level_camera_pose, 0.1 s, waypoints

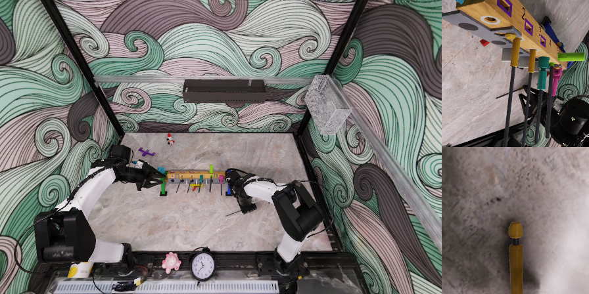R 129 873 374, 17 98 8, 33 2 -94, 32. L -247 706 426, 74 63 23, 46 -73 51, 29. Camera 896, 1 76 65, 100 -1 0
R532718343517598508533502406032 L438677356574563523546427551029

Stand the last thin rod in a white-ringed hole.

R533720344518598506534500406034 L438677357574563523546427551030
